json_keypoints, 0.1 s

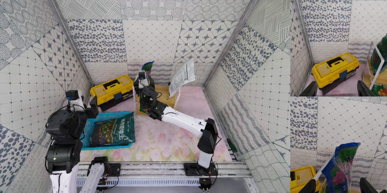R 408 58 409, 100 4 7, 3 -99 14, 61. L 223 312 450, 100 0 -8, 0 -100 1, 60. Camera -114 62 878, 63 -2 -77, -1 -100 2
{"right": {"points": [288.4, 52.4, 401.0, 406.6, 97.9, 403.1, 409.4, 17.4, 414.6]}, "left": {"points": [103.8, 312.6, 460.0, 223.3, 272.3, 450.6, 223.5, 351.9, 449.7]}}

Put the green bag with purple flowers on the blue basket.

{"right": {"points": [306.4, 53.0, 397.9, 424.0, 100.3, 397.7, 428.0, 19.8, 410.3]}, "left": {"points": [103.8, 312.7, 459.9, 223.4, 272.3, 450.5, 223.5, 352.5, 449.6]}}
